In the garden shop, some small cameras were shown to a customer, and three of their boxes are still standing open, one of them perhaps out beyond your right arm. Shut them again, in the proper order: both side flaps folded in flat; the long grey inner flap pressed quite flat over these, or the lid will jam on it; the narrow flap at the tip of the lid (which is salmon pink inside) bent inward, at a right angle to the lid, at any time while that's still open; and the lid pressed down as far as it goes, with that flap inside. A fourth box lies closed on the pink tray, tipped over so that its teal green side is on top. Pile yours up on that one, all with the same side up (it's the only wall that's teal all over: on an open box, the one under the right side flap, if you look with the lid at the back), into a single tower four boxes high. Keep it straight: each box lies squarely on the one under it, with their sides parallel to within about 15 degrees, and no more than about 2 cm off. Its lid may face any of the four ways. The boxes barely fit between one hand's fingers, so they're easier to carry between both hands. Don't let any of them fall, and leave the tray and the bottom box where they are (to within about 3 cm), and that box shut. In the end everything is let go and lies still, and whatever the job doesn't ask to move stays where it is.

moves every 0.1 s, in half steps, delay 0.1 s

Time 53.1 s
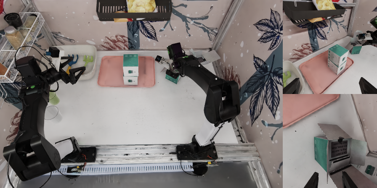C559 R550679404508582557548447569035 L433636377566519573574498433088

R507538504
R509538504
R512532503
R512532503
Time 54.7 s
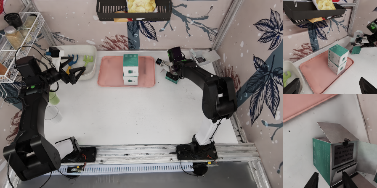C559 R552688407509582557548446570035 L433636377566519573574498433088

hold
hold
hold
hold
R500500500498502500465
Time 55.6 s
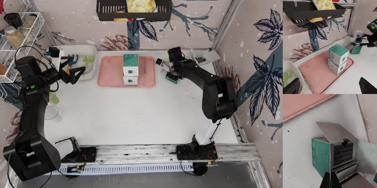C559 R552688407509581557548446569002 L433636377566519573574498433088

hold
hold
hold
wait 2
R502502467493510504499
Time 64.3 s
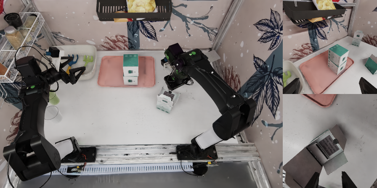C559 R542665363495598521587494550033 L433636377566519573574498433088

R507516489497442512500
R507516489497444512500
R496512493498458510500
R491512494498460510500
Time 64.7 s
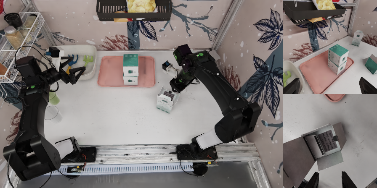C559 R547667362490598517573496569033 L433636377566519573574498433088

R491512494497462512500
R496516493497464512500
R498516493497466512500
R494514492497466512500
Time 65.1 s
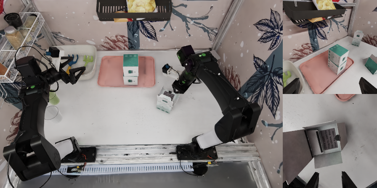C559 R549669361487598513561497579033 L433636377566519573574498433088

R493512494497466512500
R491510494497470512500
R489508493497478512500
R485508494497486512500
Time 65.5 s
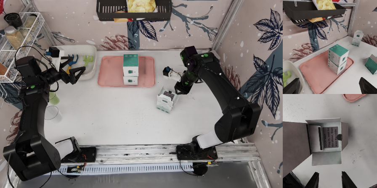C559 R550670361484598511550498587033 L433636377566519573574498433088

R485506494496492509500
R484504496496494509500
R484504496498496510500
R484504496498496510500
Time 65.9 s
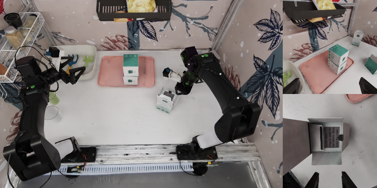C559 R550671361483598511546498589033 L433636377566519573574498433088

R486504497496498509500
R490502498497500505500
R496500501
hold
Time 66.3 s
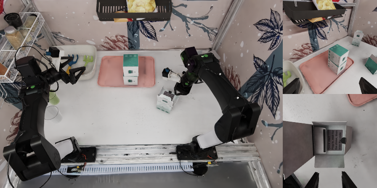C559 R548671360480597509545501589033 L433636377566519573574498433088

hold
hold
hold
R526514494502498500472
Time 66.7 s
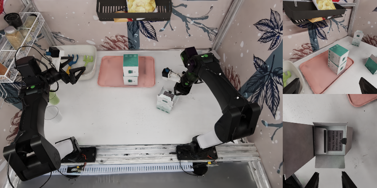C559 R548671360479597509545501589033 L433636377566519573574498433088

R551526483506494499472
R561530478508492500488
R545538482510492500500
R526550494512494501500
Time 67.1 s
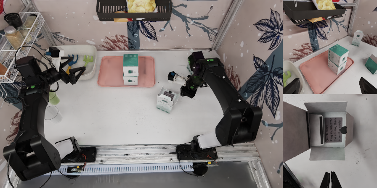C559 R556676358480598509547502588001 L433636377566519573574498433088

R511568496506498501500
R503572497502502500500
R479534509
R463502518504504501500
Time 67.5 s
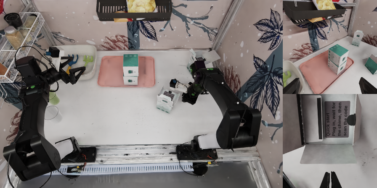C559 R559687355480598508547502588001 L433636377566519573574498433088

R445488532506504501500
R439488541504504501500
R435498546506504499500
R433508548508504500500
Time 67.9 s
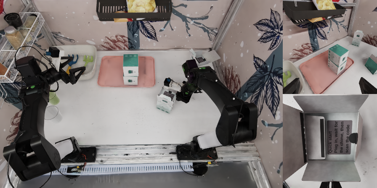C559 R551687359478597508546503589001 L433636377566519573574498433088

R446522538506502499500
R458530531507502498500
R482526514501502496500
R497520495498502493500
